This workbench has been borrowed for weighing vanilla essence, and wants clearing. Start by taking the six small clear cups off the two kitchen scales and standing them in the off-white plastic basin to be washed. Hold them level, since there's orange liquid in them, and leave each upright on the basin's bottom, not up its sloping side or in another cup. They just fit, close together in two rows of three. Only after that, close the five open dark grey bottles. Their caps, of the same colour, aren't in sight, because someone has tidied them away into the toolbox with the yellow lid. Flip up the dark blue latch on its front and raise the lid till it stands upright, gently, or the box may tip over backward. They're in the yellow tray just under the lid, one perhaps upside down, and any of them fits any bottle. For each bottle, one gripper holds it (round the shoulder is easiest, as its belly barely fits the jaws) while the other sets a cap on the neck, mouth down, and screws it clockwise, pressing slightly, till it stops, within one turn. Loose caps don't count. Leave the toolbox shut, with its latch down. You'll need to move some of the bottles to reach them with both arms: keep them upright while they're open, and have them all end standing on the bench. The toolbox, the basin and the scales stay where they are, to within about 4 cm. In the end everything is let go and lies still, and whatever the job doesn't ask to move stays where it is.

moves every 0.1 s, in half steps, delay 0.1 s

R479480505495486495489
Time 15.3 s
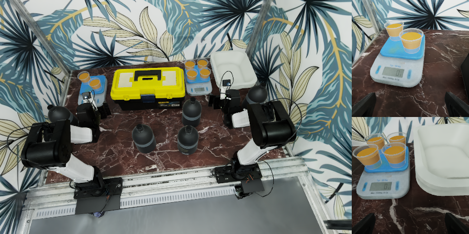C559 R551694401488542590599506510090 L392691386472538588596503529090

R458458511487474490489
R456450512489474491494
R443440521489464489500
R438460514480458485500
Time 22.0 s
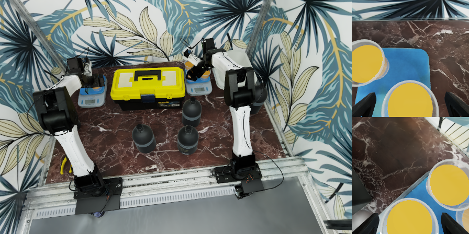C559 R517695440451580535558500582080 L382693426492575565599499513090

R500498500500502500494 L500502500498500500494
R502498500500500500494 L500502500498500500494
R500500500500500500489 L500500500498500500489
R500498498500500500489 L500496500500500500489
R500498498500500500489 L500494500500500500489
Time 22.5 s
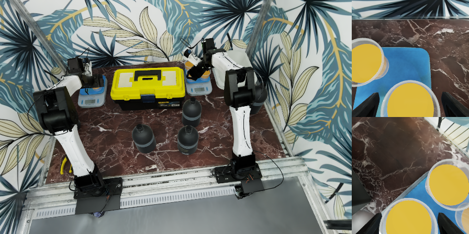C559 R518695440451580535558500581066 L382694426492576565599499513076

R500498498500500500489 L500494500500500500489
R500498500500500500489 L500494500500500500489
R500498498500500500494 L500494500500500500489
R500498500500500500494 L500494502502500500489
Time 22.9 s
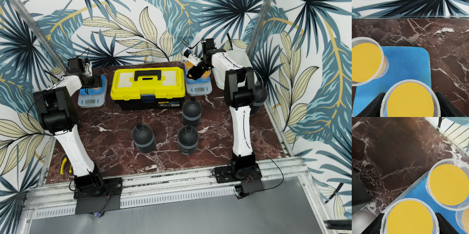C559 R517695440451580535558500581062 L382694426492576564599499513063

R500498500500500500494 L500494502502500500489
R500498498500500500504 L500494502502500500494
L500494502502500500494
L500464500502500500494
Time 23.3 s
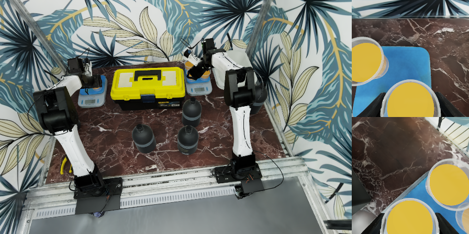C559 R517695440451580535558500581062 L382694426492576564599499513063

L500434500500500500504
L500424500
L504402503504502501500
L509396495
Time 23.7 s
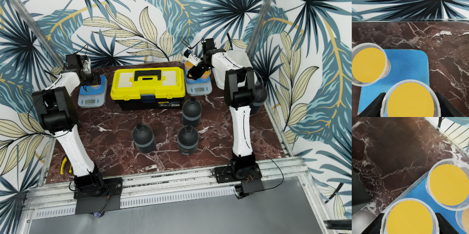C559 R517695440451580535558500581062 L381689427492577563599499513063

L513398492504504501500
L528388488506508501500
L543388483506512501500
L555386479506516501500
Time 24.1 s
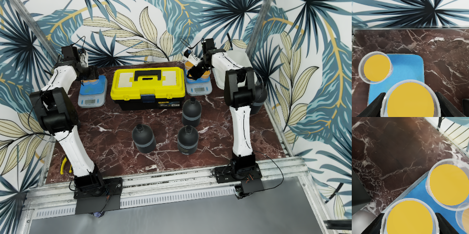C559 R517695440451580535558500581062 L384677426494578562599499511063

L544406484506514501500
L547408482506516501500
L547408480506516501500
L555400479506520501500
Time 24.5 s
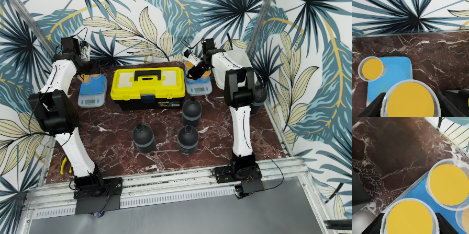C559 R517695440451580535558500581062 L390668425497578563600499506063

L543408479506516501500
R500466498 L568396477508520501500
R500432498 L589390467506524501500
R504412501 L601402465506526501500
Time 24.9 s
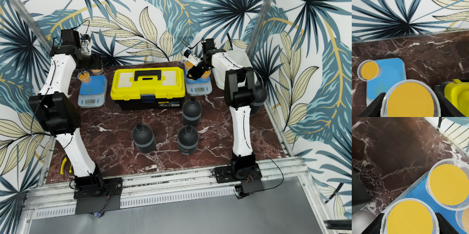C559 R518694439451580534558500581062 L398659424501578563600499499063

R505396509506502501500 L602412463506526501500
R507398509506502501500 L592432460504522501500
R507428505 L558450469504514501500
R523428509504510501500 L558460471504512499500
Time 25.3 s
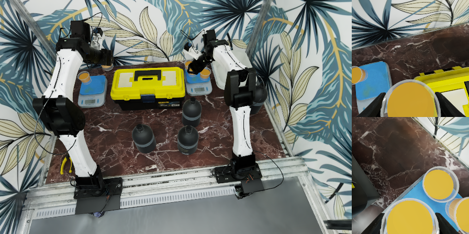C559 R518681439452581535558500581062 L417649420510578562599499485063

R538434515502518502500 L562460470506512499500
R552424521504524503500 L577458470508514499500
R545428524506520503500 L564462472508512499500
R559440528506524501500 L566470472506512499500
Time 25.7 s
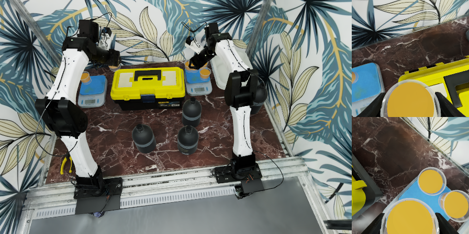C559 R522673440454581538564501577062 L428647417515578561597499477063

R569450529504526501500 L566478472506510499500
R576456532502530500500 L572482471504512499500
R565466531504524501500 L555480477506508499500
R568486533502524500500 L561472480508510499500
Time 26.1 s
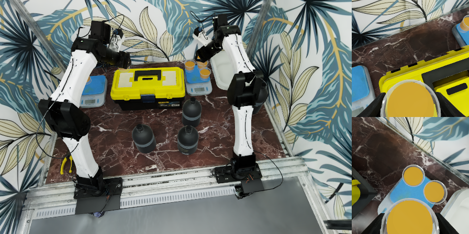C559 R531663443459579545573499568062 L440648414519578559596499471063

R573506532498524500500 L563472478508510499500
R582504537500528500500 L574472475508510499500
R570500535502524500500 L555472481508508497500
R572504538504524501500 L561474480508508497500
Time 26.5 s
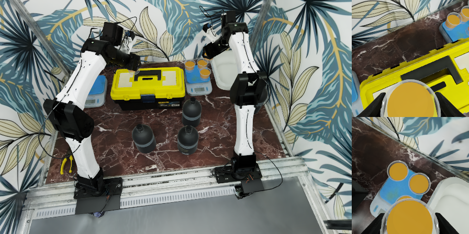C559 R540664445464581547580500560062 L450648411522579558594499465063

R573508540504526501500 L563476482508508497500
R581514543504528501500 L571478481508510497500
R567512541506524501500 L556478487508508497500
R569522543508524501500 L562484490508510497500
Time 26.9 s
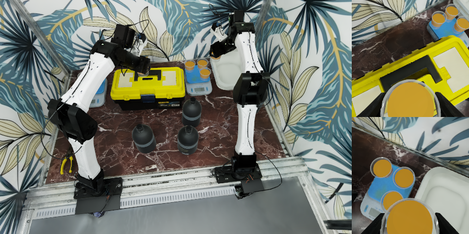C559 R551666447471582550587501549062 L463648407527579556591499458063

R567532545510526499500 L566490492508508497500
R567540545508528499500 L571494495508510497500
R559514542512524500500 L563496500508508497500
R553492545520522499500 L558502504506508497500
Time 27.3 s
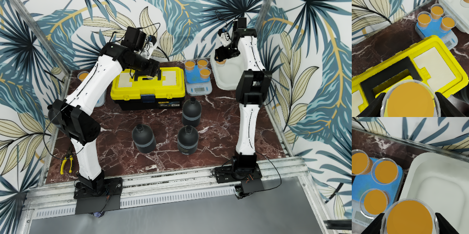C559 R558675448476584548592503540062 L471648404530578555588499453063

R545500542520520499500 L546504506506504497500
R538508533516518498500 L543502508506504497500
R536488535518516498500 L535500509506502497500
R535464539525514497500 L533500508506504497500
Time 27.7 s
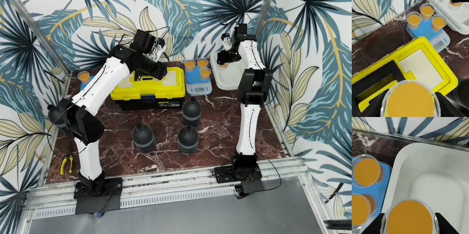C559 R562684450481585548595504531062 L479650402532578554586499450063

R533456539525512497500 L529498508506504497500
R532464530520510499500 L525496509506502497500
R531464528518510498500 L525496511506502497500
R529468528518510498500 L525496511506502497500
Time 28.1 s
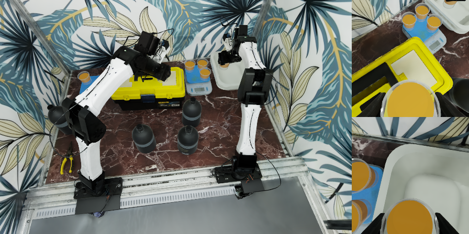C559 R564685452483584552596503527062 L483651401533578553585499448063

R529470526518510498500 L525496509506502497500
R525468525518508498500 L519496511506502497500
R523460525518506498500 L515494512506500497500
R521448527521504497500 L510494513506500497500
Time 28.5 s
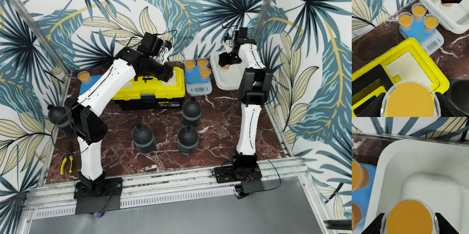C559 R565688452484584551597503525062 L485651401534578553585499447063

R521446527519504496500 L508494513506500497500
R519448525518504498500 L508494513506500497500
R519448523518504498500 L507494511
R517450522518502498500 L507496509
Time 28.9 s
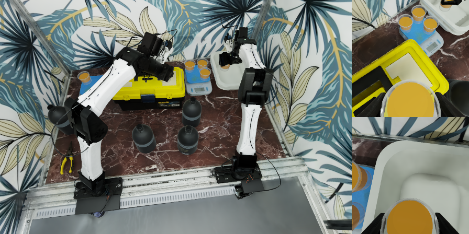C559 R566687452485584553597502524062 L485650402535577554585499447063

R512454520514502498500 L503500506
R504466515510500499500 L502502502
R499486508
R496506499
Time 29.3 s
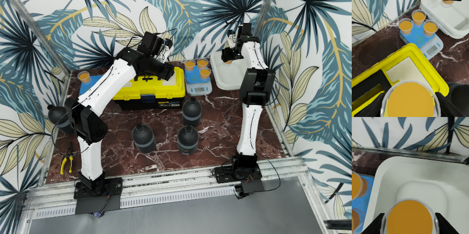C559 R568680456487579560597499523062 L486650403536575555585499447063

R497514496 L500504498
R497514496 L498504498
R497514496 L498504498
R497514496 L498506498
R497514496 L498504498
R497514496 L498504498
R497512496 L498504498
R497512496 L498504498
R499512496 L498504498
R499512496
R499512496
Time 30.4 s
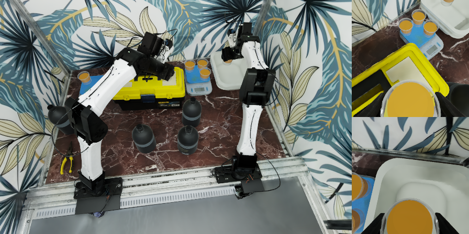C559 R568680455487579559597499523062 L486650403535576555585499447063

R498510498
R498508498
hold
hold
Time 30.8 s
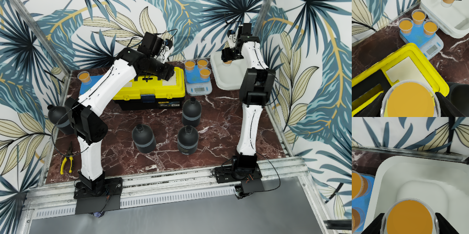C559 R568681455486580559597500523062 L486650403535576555585499447063

R494520517 L510514517
R487536535 L520526533
R486550549 L520536535
R485556553 L514530528
R483542536 L508506517
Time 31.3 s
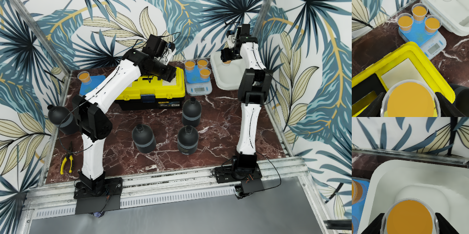C559 R568687460486580558597500523062 L488658406534578553585499447063

R486532526 L504494513504500497500
R491522519 L503492506
R495522520 L503492506
R498520518 L503492506
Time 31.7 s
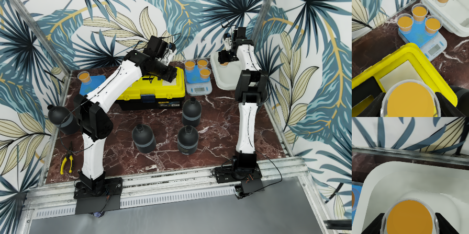C559 R566691462485581557597501524062 L488658406534577553585499447063

R497520520 L501492506
R497520520 L503492506
R498522518504500497500 L503492504
R496524518 L504492503
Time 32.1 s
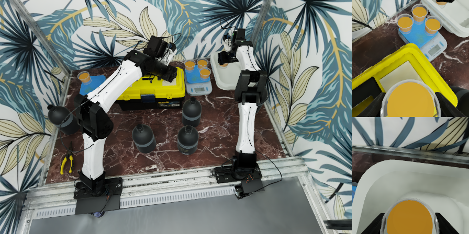C559 R566693463485581557597501524062 L489658407534577554585499447063

R496530516 L502494500
R496534512 L500496500
R497532510
R497528508
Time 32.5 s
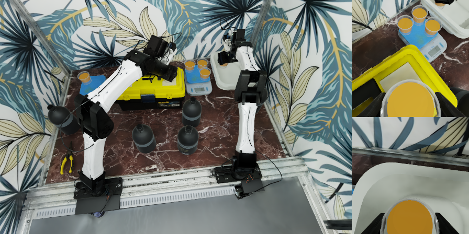C559 R566695464485580558597501524062 L489657407535577554585499447063

R497520510
R497518510
R495518509
R495518509
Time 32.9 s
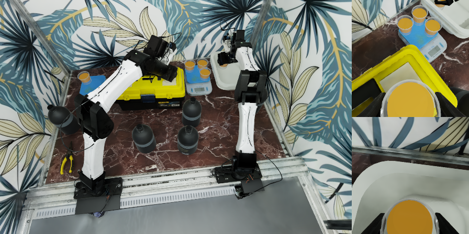C559 R566695464485580558597501524062 L489657407535577554585499447063

R497516508
R499508506
R501498504
R504496503
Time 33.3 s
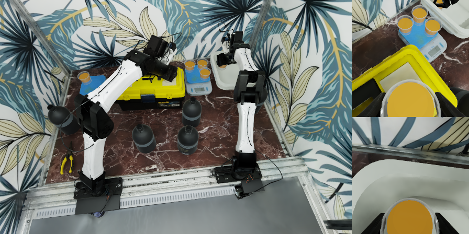C559 R566698465486580558597500524062 L489657407535577554585499447063

hold
hold
hold
R500498500502500500514 L500498500502500500528
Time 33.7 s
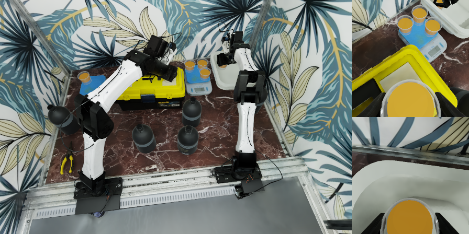C559 R566698465486580558597500524062 L489657407535577554585499447063

R500498500502500500513 L500498500502500500528
R500500500500500500509 L500498500500500500518
R501498496
R501498496 L497502496
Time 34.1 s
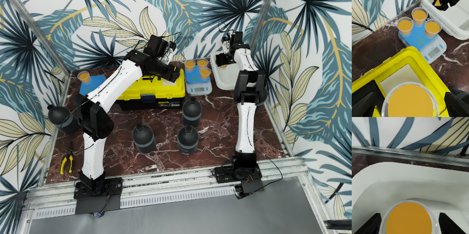C559 R566698465486580559597499524074 L489657408535576555585499447090

R501498496 L499502496
R501498496 L499502496
R501498496 L499502496
R499498496 L490478485
R500496498 L482454471
R500496500 L472424470500498500500
R500494500 L467392474504496497500
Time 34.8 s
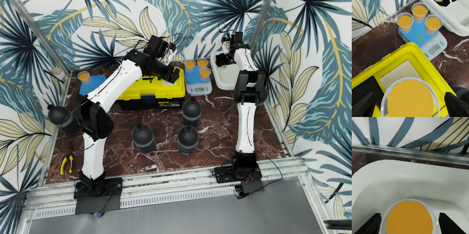C559 R566698465486580558597500524074 L488657406534578553585499447090

R500494502 L470394480507496495500
R500492502 L447426489502494498500
R500494502 L421466500498492502500
R500494502 L404488512496490503500
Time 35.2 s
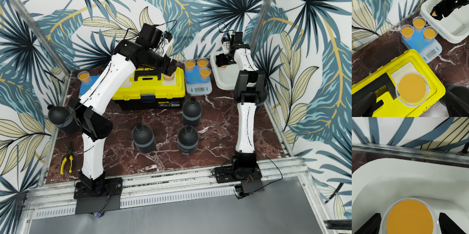C559 R566698464486581558597500524074 L482642404534575556586500449090

R502474498 L401490515498492502500
R507454493 L408490512498494500500
R510436487 L416490511
R497424477 L418490513500498498500
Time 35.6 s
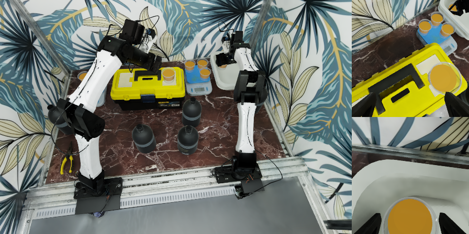C559 R566696464486581557597500524074 L466642409529577557589500455090

R482414465502502500500 L418492513500498498500
R473400462 L418494513502498500500
R456404454 L420490514502500498500
R444418450504502503500 L422488514502500498500
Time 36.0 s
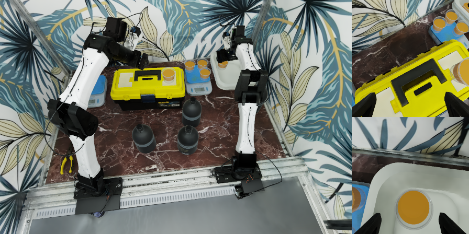C559 R564686461487580559597499523074 L453643412527577557591500458090

R441436444500504502500 L423486516504500499500
R461458461 L448488509
R466454465500506500500 L448490509502502498500
R467452461500508500500 L444494511502500498500
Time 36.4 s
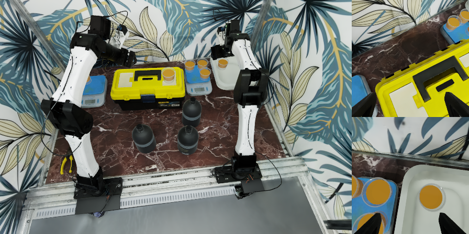C559 R554675455485579560597500524074 L440643415525577559592500461090

R458446448498508500500 L429496515
R464450455500506502500 L442496515
R461444457502506502500 L445504517502500498500
R464446455500508502500 L447518519500500498500
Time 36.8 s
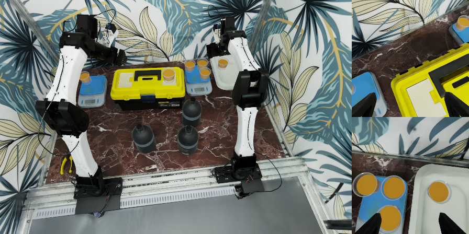C559 R547668450486578560597500523074 L429642416523576560593501464090

R460448448498508500500 L436528524498498498500
R467460455496506499500 L447530523
R466454453498506500500 L446544527
R466448453500508500500 L450554530498500498500
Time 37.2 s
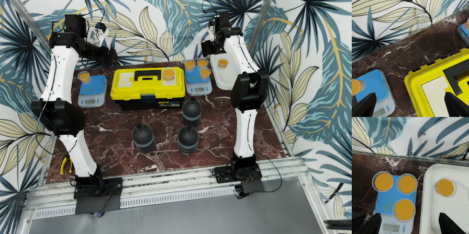C559 R539661443487579560598500522074 L418642418521576562594501466090

R460434448502508500500 L439560532498500498500
R467438457504506501500 L450554530
R463436457504506501500 L447552531498498498500
R462444453504508501500 L449556532
